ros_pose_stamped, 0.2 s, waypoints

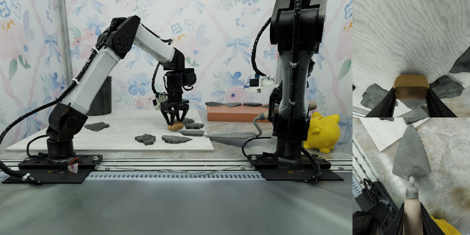R 128 -310 106, 14 34 -93, 86 -51 -6, 27. L 313 -1 38, 1 -2 -100, 73 -68 2, 51. Camera -598 2 275, 97 -1 -23, -1 -100 0
right_pose: {position: {x: 0.1282, y: -0.3102, z: 0.1058}, orientation: {x: -0.858, y: -0.479, z: -0.145, w: 0.117}}
right_gripper: {position: 0.0269}
left_pose: {position: {x: 0.3132, y: -0.0008, z: 0.0382}, orientation: {x: 0.917, y: 0.399, z: 0.002, w: 0.012}}
left_gripper: {position: 0.0514}

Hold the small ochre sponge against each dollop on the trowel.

right_pose: {position: {x: 0.1307, y: -0.3138, z: 0.1052}, orientation: {x: -0.860, y: -0.478, z: -0.147, w: 0.100}}
right_gripper: {position: 0.0170}
left_pose: {position: {x: 0.3091, y: -0.0027, z: 0.0302}, orientation: {x: 0.917, y: 0.400, z: 0.001, w: 0.008}}
left_gripper: {position: 0.0404}
